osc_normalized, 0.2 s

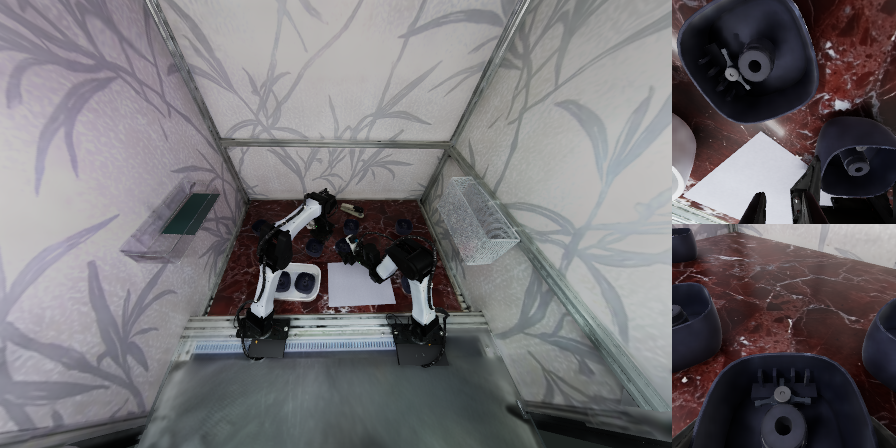R 376 -19 44, 68 66 -31, 70 -72 0, 84. L 356 83 125, -9 -11 -99, 77 -64 0, 23. Camera -140 32 867, 63 0 -78, 3 -100 2

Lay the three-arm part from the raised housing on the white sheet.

[-0.081, 0.037, 0.055, -0.016, 0.018, 0.037, -0.66, 0.024, -0.119, 0.012, -0.003, -0.008, 0.000, 0.52]
